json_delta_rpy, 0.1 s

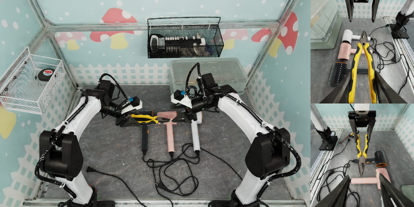R 334 -49 247, -2 84 -55, 100 1 -1, 60. L 331 114 212, 0 -80 -60, -100 -1 1, 50. Camera -121 32 893, 62 0 -78, 0 -100 0

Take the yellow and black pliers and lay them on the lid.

{"right": {"position": {"x": 0.7, "y": 9.6, "z": -5.4}}, "left": {"position": {"x": -0.3, "y": -0.4, "z": 0.4}, "grip": 0.09}}
